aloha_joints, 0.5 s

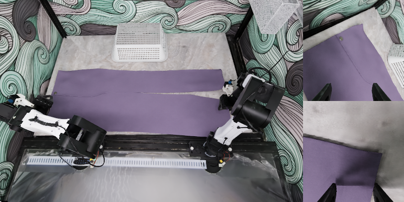R joints -29 94 49 -50 -5 -31, 211 -404 17, -2 12 -99, 2 -99 -12, 53. L joints 73 48 35 -48 44 0, 166 452 151, 77 13 -62, 59 -54 61, 60. Camera -183 -49 862, 46 3 -89, 2 -100 -2
[1.280, 0.832, 0.611, -0.838, 0.768, 0.005, 0.65, -0.501, 1.642, 0.858, -0.880, -0.091, -0.535, 0.57]

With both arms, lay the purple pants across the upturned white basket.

[1.280, 0.832, 0.611, -0.838, 0.768, 0.005, 0.65, -0.317, 1.634, 0.846, -0.862, -0.161, -0.326, 0.56]
